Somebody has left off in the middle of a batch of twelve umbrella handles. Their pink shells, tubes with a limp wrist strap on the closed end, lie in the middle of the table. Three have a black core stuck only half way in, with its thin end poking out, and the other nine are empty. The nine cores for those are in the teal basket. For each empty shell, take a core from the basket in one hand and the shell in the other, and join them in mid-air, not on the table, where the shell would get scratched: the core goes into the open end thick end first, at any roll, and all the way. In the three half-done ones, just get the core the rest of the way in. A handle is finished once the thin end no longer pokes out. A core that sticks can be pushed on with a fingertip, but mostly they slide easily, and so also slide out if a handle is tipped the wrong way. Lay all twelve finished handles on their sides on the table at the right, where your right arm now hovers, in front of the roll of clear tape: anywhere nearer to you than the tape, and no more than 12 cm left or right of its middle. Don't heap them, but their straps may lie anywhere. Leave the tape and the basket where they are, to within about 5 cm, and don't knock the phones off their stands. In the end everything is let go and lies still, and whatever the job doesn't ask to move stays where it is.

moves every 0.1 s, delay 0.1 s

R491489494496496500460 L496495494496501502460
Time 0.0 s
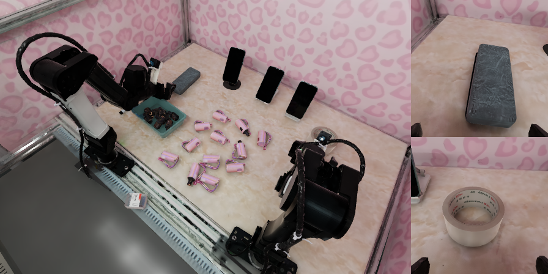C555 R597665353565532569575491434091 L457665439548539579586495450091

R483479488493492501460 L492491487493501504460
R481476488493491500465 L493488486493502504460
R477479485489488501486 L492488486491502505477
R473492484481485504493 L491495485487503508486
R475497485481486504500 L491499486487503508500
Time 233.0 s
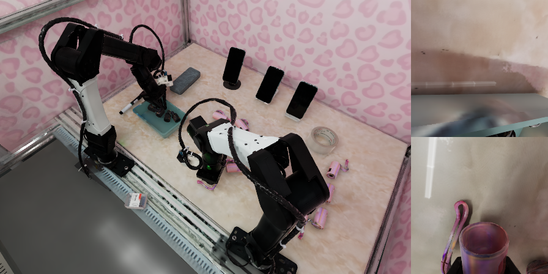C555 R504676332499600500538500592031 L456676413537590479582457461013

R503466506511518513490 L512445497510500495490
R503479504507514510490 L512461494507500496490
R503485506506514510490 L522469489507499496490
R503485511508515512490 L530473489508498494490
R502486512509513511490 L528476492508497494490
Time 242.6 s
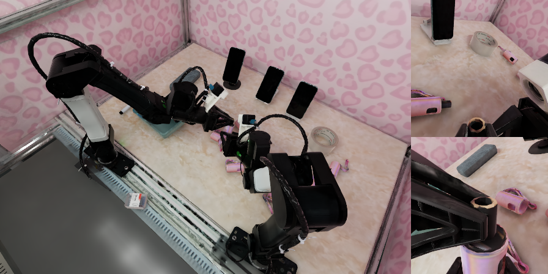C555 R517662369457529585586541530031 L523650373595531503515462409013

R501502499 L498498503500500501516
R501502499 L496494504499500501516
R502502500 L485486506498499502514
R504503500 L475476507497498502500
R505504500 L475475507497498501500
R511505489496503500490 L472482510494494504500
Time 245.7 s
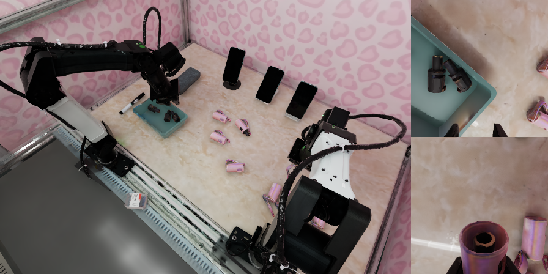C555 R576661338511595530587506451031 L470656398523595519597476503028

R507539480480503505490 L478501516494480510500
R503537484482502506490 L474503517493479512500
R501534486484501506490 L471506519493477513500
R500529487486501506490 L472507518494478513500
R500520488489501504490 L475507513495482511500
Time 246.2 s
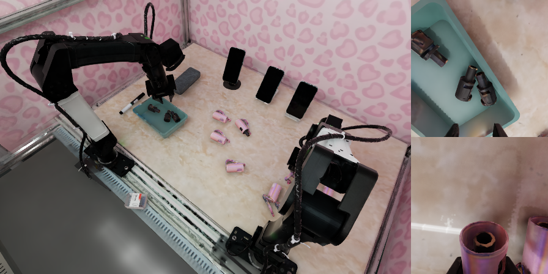C555 R578675335505599513586502449031 L461659404507599513596490526028

R500514488490501503490 L482507510496485509500
R500512488491501503490 L488508509498487508500
R500511487491501503490 L492508507499489507500
R499510487491501503490 L494507508499490506500
R499509487491501503490 L494505508500490505500
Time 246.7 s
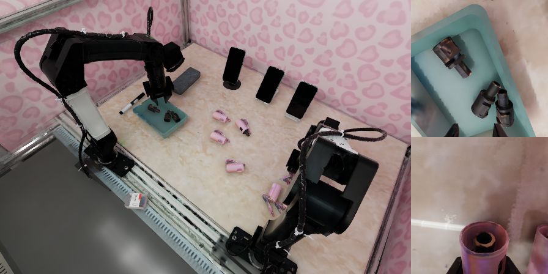C555 R578679335503599510586502449031 L456664406496600507592501538028

R499509487491501503490 L494505508500490505500
R499509487491501503490 L494505508500491505500
R499509487491501503490 L494506507500491505500
R499508487491501503490 L495504507501493504500
R499507487491501503490 L496501507501494503500
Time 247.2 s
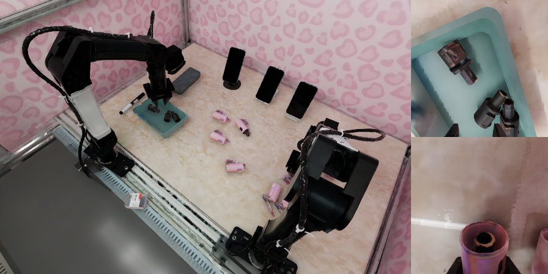C555 R578680335502600508586502449031 L455667407492600505590505544028

R499505487492501503490 L497499506501495502500
R499505486492501503490 L497499506501495502500
R498505486492501503490 L498499506501495502500
R498505486492501503490 L498499506501495502500
R497505487492501502490 L498499505501496502500
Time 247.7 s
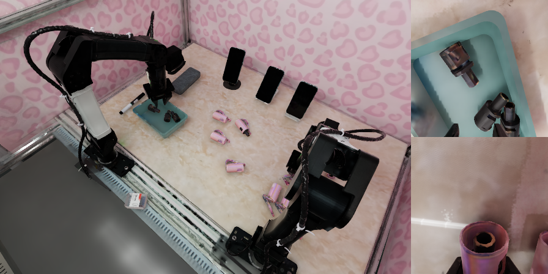C555 R578681335502600507586502449031 L454667407491599504589506546028

R497503489494501502490 L498498503501498502500
R497501492496501501490 L498499501
R498501495
R499501497
hold
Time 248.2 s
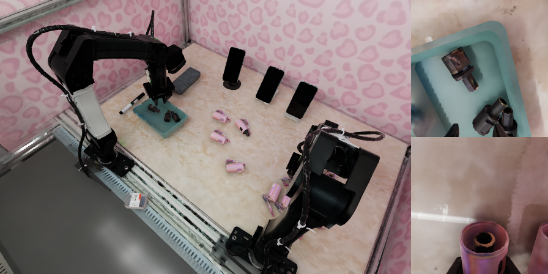C555 R578682332501600502586500448031 L454667408489599505587507548028

hold
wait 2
R500498501500500500514 L500500500500495498500
R500495500500500500509 L500500500500490497500
R499480501500499500508 L500500500500486496500
R499466502500498500500 L501500499500485495500
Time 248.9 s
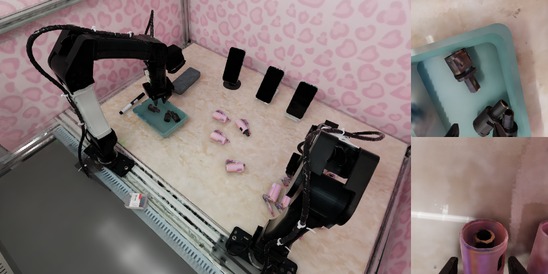C555 R578681332500600501586500448040 L453667409489599505585507552028

R499461503 L502500498499487495500
R488460506502491500500 L502500498499487495500
R476463509501484500500 L502499498499486494500
R473470508500483501500 L503499497499488494500
R467479514501479501500 L503499497499487494500
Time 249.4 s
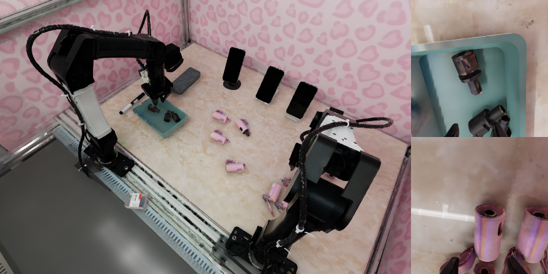C555 R576670335501600501589500454040 L452667409490599503575505565028

R465486516501477501500 L503499497499485493500
R472490513501482501500 L503499497500488494500
R472492516502481500500 L503499497500487494500
R472494518503479500500 L503499497500486493500
R467497521503475501500 L502499497499484492500
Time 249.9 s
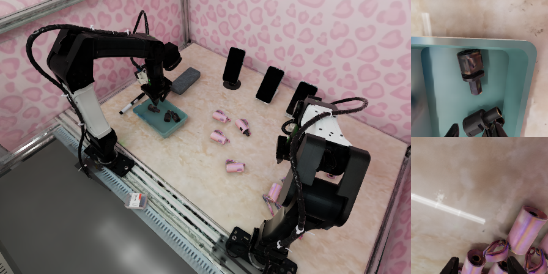C555 R565666341500600501597500476040 L452667409493600502565504576028

R463498524502472501500 L501499497499482492500
R465499525502472501500 L502499495499487493500
R466500524502472501500 L503499494499492495500
R467499523502472501500 L503499494500496496500
R467499523502472501500 L503499495500498496500
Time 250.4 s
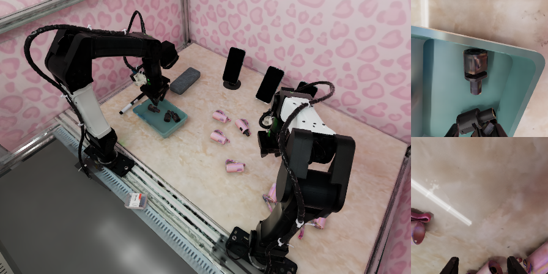C555 R552666349500600501600500509040 L452667410496600500552502585028

R466499523502471502500 L503499495500499496500
R464500522502471502500 L503499495500500496500
R463500522502471502500 L502499496500500497500
R462500523502471502500 L502500498
R461500523502471503500 L502501499
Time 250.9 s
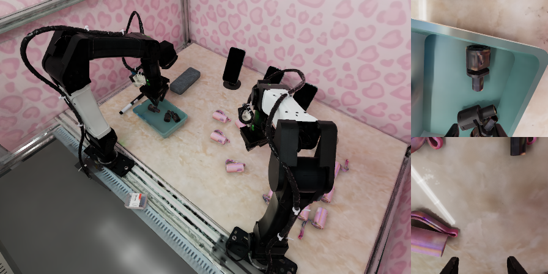C555 R540667358499600502591500542040 L452666409499600500551500586028

R460500523502471503500
R458500523501471503500
R459500521501473503500
R465500515500478503500
R471500510499482503500
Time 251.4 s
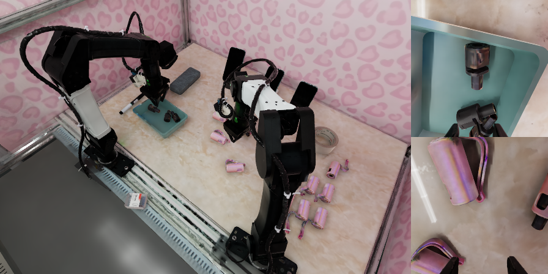C555 R527667368498600505572498569040 L453667409500600500551500586028

R475500508499486503500
R476500507499488503500
R477501505499489503500
R479501503498490503500
R481500503498491503500
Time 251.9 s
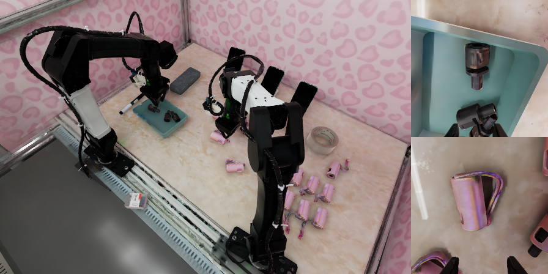C555 R520668373498600505562498578040 L453667409500600500551500586028

R482500502499492504500
R482500501499493504500
R482501501499493503500
R483501502499494503500
R486501500499495503500
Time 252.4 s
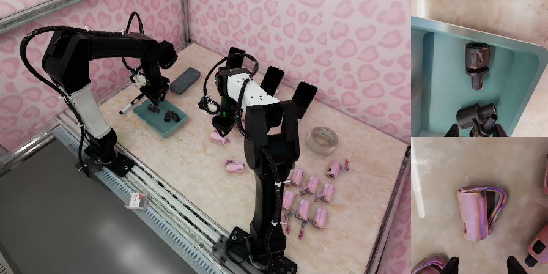C555 R517668375497600504557498582040 L453667409500600500551500586028

R489500498498496503500
R490500498498496503500
R490500498499496503500
R490501498499497503500
R491501497499497503500
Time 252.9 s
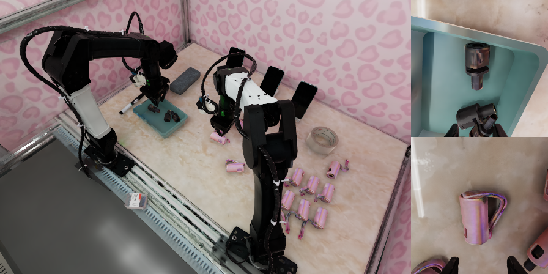C555 R516668375497600504556499583040 L453667409500600500551500586028

R494501498499498502500
R497501499
hold
hold
hold
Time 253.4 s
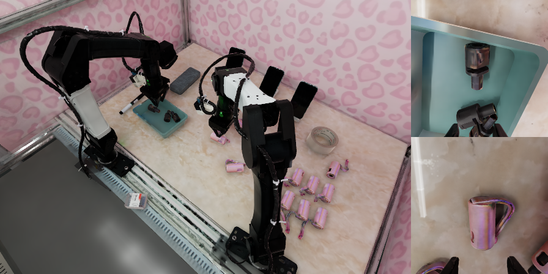C555 R514668374494600503554501584040 L453667409500600500551500586028

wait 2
R495508504 L495510503
R490516507500499500500 L491519505499501500500
R491516507 L492518505
R493519507 L497519507
R496516507502500501500 L502518507502503498500
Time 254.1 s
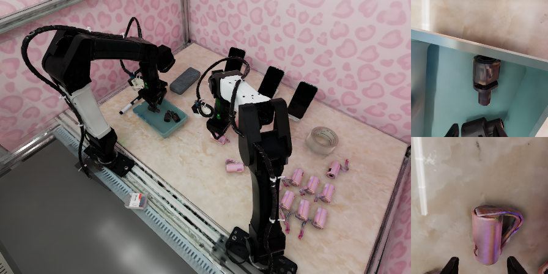C555 R512673375495600500552503585040 L450671409499600498550502587028

R497516506 L503519506501503498500
R498519503 L503517506501502498500
R499519500 L504514507501502498500
R499518499 L503512506502501498500
R500514499 L503510505
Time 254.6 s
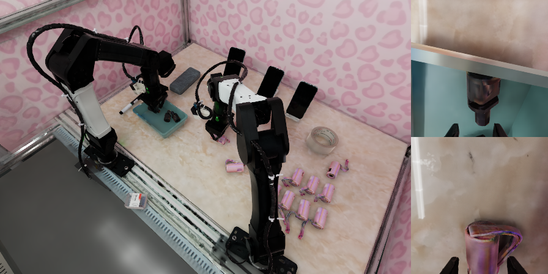C555 R511677377494600502552501586040 L450677409499600499551502586028

R499513499 L502510504
R499514499 L502510505
R499516498 L502511504
R500514497 L502508504
R500510497 L502505504
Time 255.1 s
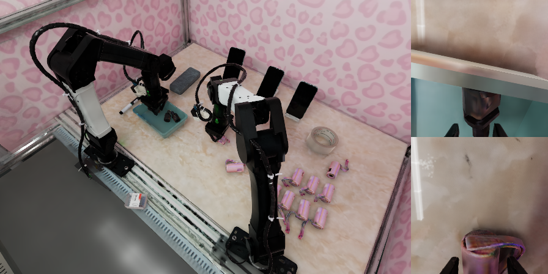C555 R511680377494600503552501586040 L450680409499600499551501586028

R500507497 L502503504
R500506497 L501503503
R500506496 L501503502
R500506496 L500502502
R500505497
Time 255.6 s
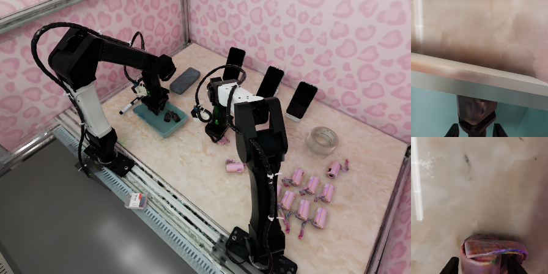C555 R511681377494600502552501586040 L450681410500600500552500586028

R500502499
hold
R500500500500500500461 L501500499499501500472
R500500500500500500461 L501500499499500500472
R500500500500500499470 L501500500499500500487
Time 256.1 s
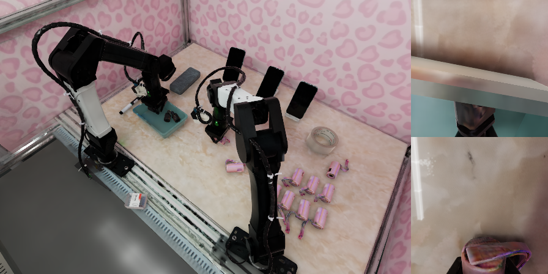C555 R511682376494600502552501586030 L450682410500600500552500585013

R500500499500500499470 L501499500500500499487
R500500500500500500470 L501499500500500499487
hold
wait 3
R502483500 L501488500
R502466499 L500477500
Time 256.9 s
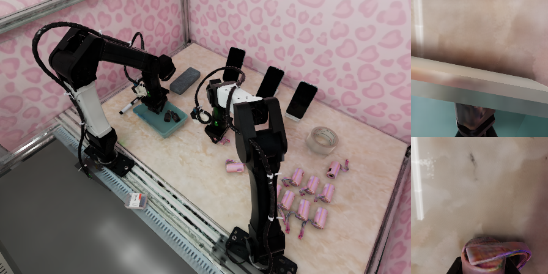C555 R510682376494600502551501586030 L450682410500600500552500585013

R502463500500508502490 L501463499500501499490
R501463502501515505490 L502452500501503497490
R502469500500521508490 L504448494500506494490
R500470500499524510490 L505450486498509491490
R501469503500526511490 L508458477497512490490
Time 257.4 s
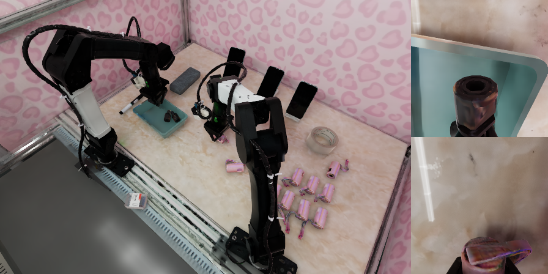C555 R510677375491600498563507577031 L453667410506600500556496583013

R501468505500527511490 L511464473496513489490
R499468505501527511490 L516471472497514488490
R498468505500527511490 L519475472498514487490
R498468504500527511490 L522478471498515487490
R499470504499527512490 L522479472498514486490
